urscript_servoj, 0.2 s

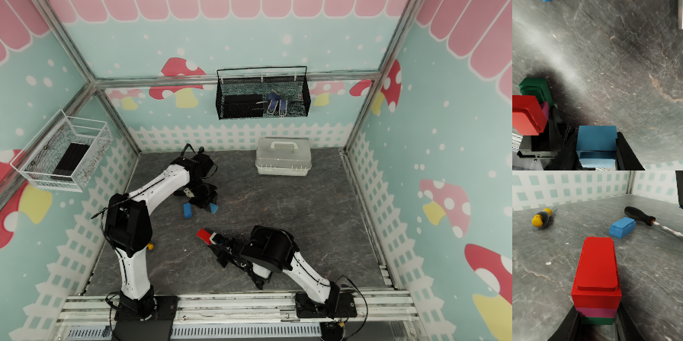R joints 64 132 35 83 6 2, 220 102 18, 52 82 -24, 84 -54 0, 31. L joints -24 117 98 -70 14 -83, 341 109 105, -9 -22 -97, 86 -50 4, 31. Camera -100 -79 898, 62 0 -79, -1 -100 -1
servoj([1.1112, 2.3103, 0.6189, 1.4524, 0.1127, 0.0322]) # right
rq_move(170) # right
servoj([-0.4267, 2.0422, 1.7062, -1.2257, 0.2495, -1.4442]) # left
rq_move(170) # left

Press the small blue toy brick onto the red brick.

rq_move(255) # right
servoj([-0.4603, 1.7736, 1.4393, -1.2532, 0.2462, -1.4089]) # left
rq_move(255) # left
